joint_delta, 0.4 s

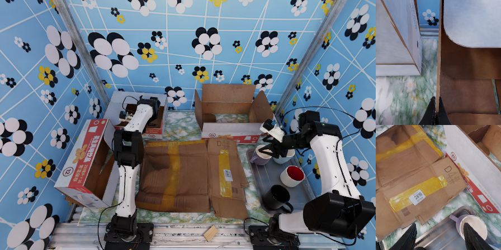R joints -13 81 83 -77 -40 -67, 295 -261 263, 34 58 -74, 86 -51 -1, 59. L joints -6 135 124 -79 -43 -97, 471 368 137, 8 69 -72, 100 -2 9, 3. Camera -124 62 886, 64 1 -76, 2 -100 1

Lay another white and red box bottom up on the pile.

R500500500500500500501 L479334383572507728497
